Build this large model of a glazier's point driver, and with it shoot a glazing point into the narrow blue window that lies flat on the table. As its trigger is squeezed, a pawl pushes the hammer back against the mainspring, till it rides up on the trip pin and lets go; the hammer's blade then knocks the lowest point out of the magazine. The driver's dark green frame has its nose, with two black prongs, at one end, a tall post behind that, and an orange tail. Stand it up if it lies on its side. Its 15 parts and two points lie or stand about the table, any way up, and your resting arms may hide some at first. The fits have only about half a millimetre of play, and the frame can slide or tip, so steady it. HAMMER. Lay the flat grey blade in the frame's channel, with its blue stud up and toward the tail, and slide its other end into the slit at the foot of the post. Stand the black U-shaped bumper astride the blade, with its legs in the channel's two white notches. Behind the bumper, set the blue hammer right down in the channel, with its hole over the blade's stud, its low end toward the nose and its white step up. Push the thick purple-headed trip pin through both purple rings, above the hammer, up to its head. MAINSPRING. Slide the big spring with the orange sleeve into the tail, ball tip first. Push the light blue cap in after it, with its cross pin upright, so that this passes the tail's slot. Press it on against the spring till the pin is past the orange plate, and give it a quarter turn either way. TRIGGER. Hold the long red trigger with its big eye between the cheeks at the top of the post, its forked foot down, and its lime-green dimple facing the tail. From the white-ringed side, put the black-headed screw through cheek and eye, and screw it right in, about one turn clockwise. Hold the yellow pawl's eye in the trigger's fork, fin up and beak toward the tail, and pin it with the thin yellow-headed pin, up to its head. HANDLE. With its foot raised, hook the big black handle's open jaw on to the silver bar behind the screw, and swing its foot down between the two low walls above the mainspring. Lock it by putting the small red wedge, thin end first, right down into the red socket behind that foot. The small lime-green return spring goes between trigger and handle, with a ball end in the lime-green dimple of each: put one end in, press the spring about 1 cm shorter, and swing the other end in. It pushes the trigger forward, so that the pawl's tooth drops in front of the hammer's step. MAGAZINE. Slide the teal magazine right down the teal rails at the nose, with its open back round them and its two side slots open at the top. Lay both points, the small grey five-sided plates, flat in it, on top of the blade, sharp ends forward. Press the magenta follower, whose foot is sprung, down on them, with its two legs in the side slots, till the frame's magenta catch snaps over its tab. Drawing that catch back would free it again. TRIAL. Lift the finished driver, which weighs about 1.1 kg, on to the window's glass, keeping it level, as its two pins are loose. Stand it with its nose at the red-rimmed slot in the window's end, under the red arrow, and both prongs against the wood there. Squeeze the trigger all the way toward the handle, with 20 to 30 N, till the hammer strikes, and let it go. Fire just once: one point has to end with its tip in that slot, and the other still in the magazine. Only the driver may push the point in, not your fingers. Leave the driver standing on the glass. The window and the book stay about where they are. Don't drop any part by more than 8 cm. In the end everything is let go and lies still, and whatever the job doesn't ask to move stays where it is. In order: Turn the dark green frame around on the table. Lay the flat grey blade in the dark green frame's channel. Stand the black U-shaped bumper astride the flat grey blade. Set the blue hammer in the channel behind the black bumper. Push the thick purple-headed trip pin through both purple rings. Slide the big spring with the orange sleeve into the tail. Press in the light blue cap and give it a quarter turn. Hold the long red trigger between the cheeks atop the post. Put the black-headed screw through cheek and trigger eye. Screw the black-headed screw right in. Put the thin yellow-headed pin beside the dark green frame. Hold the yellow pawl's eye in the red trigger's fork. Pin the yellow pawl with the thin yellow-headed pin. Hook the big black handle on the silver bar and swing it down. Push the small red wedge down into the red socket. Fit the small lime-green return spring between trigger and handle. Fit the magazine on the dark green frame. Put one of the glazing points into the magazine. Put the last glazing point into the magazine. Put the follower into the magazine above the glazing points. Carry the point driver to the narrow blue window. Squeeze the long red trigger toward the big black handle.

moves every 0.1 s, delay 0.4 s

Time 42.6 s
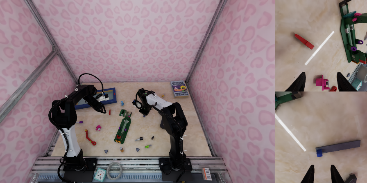C550 R515708366496600509546494588029 L433700363548586480565450443055

R497500498497496504500
R497499498497497504500
R497498499498498504500
R496498499498498504500
